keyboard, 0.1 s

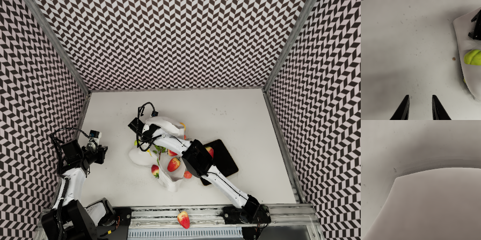R -185 949 541, -8 77 63, 94 26 -20, 55. L -388 864 396, 18 67 72, 97 0 -24, 29. Camera 978, -2 84 54, 100 2 0

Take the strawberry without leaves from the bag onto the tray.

R> d4 r8 s5 x41 L> x1
